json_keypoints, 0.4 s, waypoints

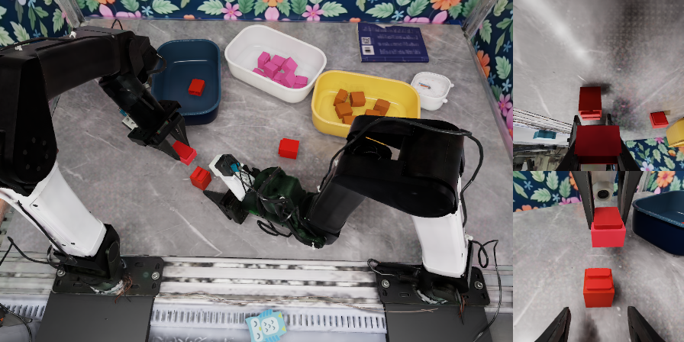R 189 114 39, 47 82 -32, 87 -50 -1, 54. L 241 191 89, -21 -44 -87, 87 -49 4, 31. Camera -133 20 693, 48 2 -88, 3 -100 0
{"right": {"points": [133.0, 15.7, 77.4, 156.9, 132.8, 38.8, 221.1, 96.2, 38.5]}, "left": {"points": [267.0, 243.7, 193.7, 263.5, 178.2, 90.1, 219.4, 203.3, 88.1]}}

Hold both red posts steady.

{"right": {"points": [133.0, 15.7, 77.4, 157.1, 132.7, 38.9, 221.0, 96.3, 38.5]}, "left": {"points": [262.4, 244.4, 192.1, 249.0, 182.8, 88.2, 215.4, 201.9, 88.4]}}
